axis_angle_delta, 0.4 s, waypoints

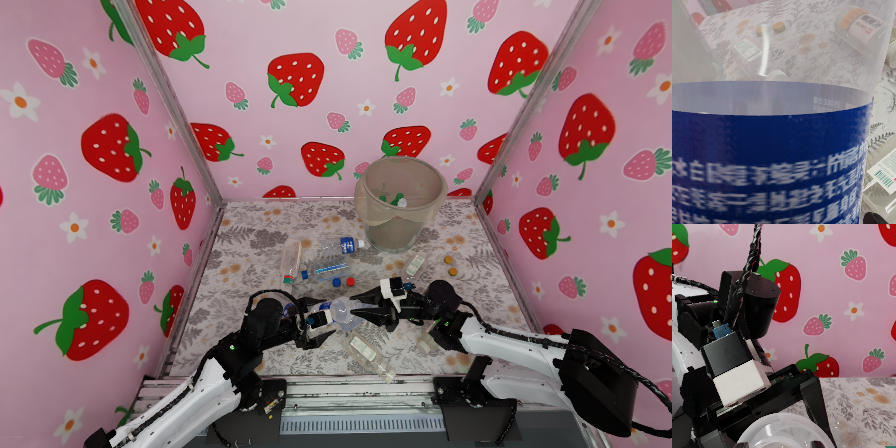R 142 16 269, 1 100 9, 100 -1 -1, 29. L 153 92 170, 41 -83 -38, -89 -28 -35, 77. Camera -118 62 883, 64 0 -77, -1 -100 -1

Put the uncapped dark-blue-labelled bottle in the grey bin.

right position: 0.0 -0.8 1.0; rotation: -0.03 -0.43 0.90 0.8; gripper: 0.0
left position: -0.1 0.4 0.0; rotation: 0.89 0.33 -0.33 0.6; gripper: 7.8
